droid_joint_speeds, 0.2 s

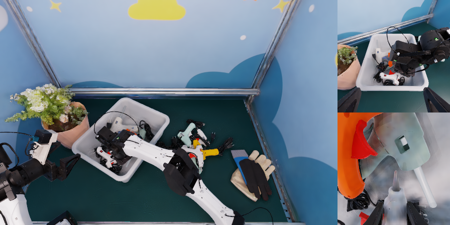R joints 60 143 132 -58 9 103, 314 165 63, 31 21 -93, -66 -65 -37, 33. L joints 38 43 67 -75 57 46, 188 275 324, 79 -45 -42, -50 -87 1, 90. Camera -136 -52 895, 65 -1 -76, 0 -100 1

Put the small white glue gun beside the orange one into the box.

[0.00, 0.04, 0.08, -0.04, -0.01, 0.00, 1.00, 0.00, 0.00, 0.00, 0.00, 0.00, 0.00, 0.00]
